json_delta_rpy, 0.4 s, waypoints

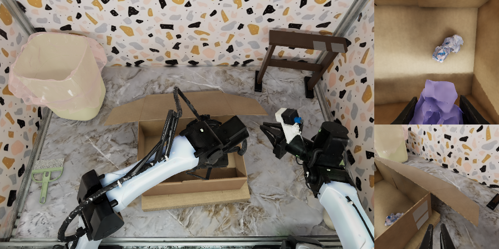R 344 -236 204, 71 64 -30, 67 -74 2, 9. L 263 -66 152, 24 -10 -97, 4 -99 11, 49. Camera -4 -1 850, 48 0 -87, 0 -100 0

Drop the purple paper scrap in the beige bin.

{"right": {"position": {"x": 56.0, "y": -65.9, "z": 49.6}, "rotation": {"roll": -25.9, "pitch": -10.8, "yaw": -10.3}, "grip": 0.94}, "left": {"position": {"x": 32.4, "y": 46.2, "z": 121.2}, "rotation": {"roll": -8.5, "pitch": -12.2, "yaw": 3.2}, "grip": 0.47}}
